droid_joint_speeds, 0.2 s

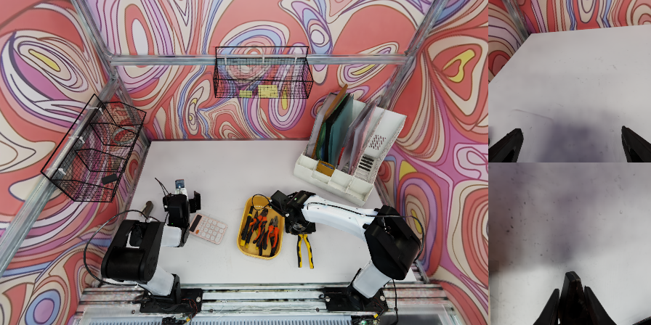R joints 45 97 62 -61 19 48, 227 -156 55, 18 -30 -94, -8 -96 29, 24. L joints -6 89 19 46 -17 2, 372 316 70, 90 21 -39, 17 -98 -13, 91. Camera -120 59 885, 63 0 -78, -1 -100 -1

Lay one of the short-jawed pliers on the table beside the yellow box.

[0.02, 0.01, -0.01, 0.00, 0.02, 0.02, 1.00, 0.00, 0.00, 0.00, 0.00, 0.00, 0.00, 0.00]
